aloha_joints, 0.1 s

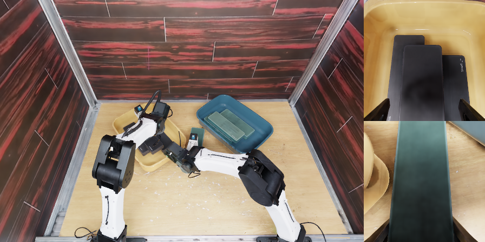R joints 54 126 91 -38 36 59, 353 19 39, 60 -16 -78, -20 -98 4, 68. L joints -19 117 88 -37 -33 -50, 476 238 91, 50 40 -77, 62 -78 -1, 86. Camera -123 70 896, 63 0 -78, -1 -100 0
[-0.337, 2.047, 1.534, -0.641, -0.569, -0.879, 0.91, 0.946, 2.202, 1.588, -0.671, 0.622, 1.034, 0.72]

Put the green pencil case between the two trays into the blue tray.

[-0.336, 1.979, 1.622, -0.786, -0.563, -0.873, 0.91, 0.947, 2.117, 1.696, -0.827, 0.626, 1.047, 0.59]
